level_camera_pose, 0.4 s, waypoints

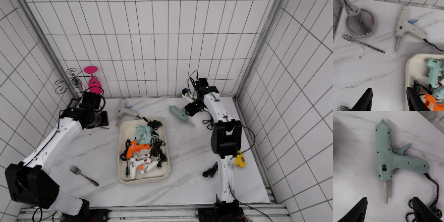R 143 768 657, -25 91 33, 77 -3 64, 67. L -327 677 513, -10 83 55, 98 0 18, 51. Camera 891, 0 76 65, 100 1 0
R536692414475591533577497564067 L418669378490583555598500518051

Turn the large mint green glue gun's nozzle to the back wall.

R533694414472591530574501567068 L418669378490583555598500518052
